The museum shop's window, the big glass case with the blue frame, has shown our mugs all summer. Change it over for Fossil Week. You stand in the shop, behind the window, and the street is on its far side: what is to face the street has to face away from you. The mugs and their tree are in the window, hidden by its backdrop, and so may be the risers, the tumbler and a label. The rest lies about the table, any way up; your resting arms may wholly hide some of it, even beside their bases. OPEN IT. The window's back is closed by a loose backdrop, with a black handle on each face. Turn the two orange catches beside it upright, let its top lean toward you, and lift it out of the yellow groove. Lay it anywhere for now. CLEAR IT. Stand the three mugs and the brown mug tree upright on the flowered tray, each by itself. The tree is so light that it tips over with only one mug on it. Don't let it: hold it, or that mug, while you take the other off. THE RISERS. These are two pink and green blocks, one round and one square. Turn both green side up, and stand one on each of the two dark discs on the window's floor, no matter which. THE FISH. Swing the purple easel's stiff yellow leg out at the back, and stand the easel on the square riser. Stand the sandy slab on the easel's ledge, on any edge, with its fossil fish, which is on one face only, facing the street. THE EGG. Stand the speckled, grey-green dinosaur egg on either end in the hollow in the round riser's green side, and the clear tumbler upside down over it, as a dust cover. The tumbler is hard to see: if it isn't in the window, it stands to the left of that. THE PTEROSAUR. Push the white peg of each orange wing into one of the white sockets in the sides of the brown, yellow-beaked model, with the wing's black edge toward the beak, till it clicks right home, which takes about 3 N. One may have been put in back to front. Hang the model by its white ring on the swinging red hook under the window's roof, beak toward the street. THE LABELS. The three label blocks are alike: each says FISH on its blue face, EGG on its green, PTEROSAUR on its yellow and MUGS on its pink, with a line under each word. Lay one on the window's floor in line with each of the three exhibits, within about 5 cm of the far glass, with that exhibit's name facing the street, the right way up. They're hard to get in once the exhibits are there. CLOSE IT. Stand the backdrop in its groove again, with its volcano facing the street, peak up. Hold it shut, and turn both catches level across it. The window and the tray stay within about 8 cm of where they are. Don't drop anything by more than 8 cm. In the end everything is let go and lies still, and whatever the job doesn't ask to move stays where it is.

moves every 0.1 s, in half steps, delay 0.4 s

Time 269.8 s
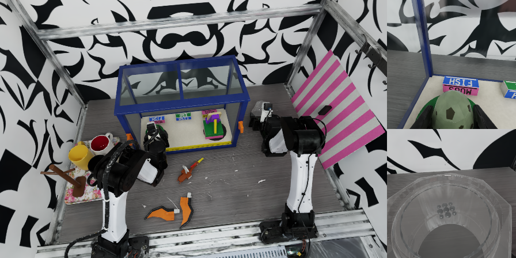C556 R576716417497527596600500503081 L449702385476512596597497524042

L498508500
hold
hold
hold
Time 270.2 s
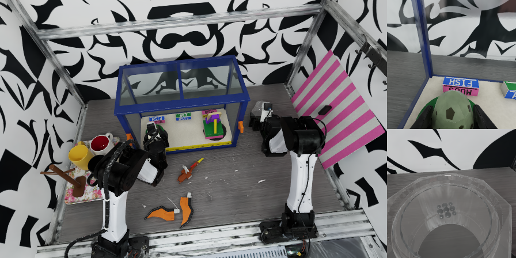C556 R576716417497527596600500503081 L449702386476512596597498524042

hold
R502478498 L500500500498500500534
R504456498498502500490 L500500500498500500534
R501438492 L506496476500500498530
R497420486 L512492453
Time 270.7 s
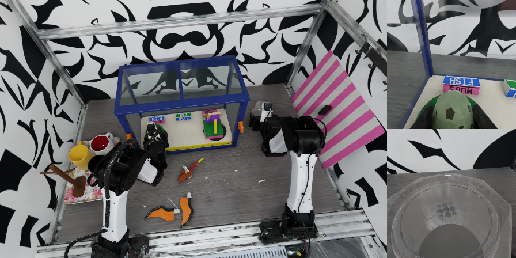C556 R576716417497527596600500503081 L449703386476512596597499524042

R495414467506500501490 L519492423498500500500
R496420455510502501490 L524484408
R494434431510502501490 L516484431485504513500
R491440417510502501490 L501494462470508525500
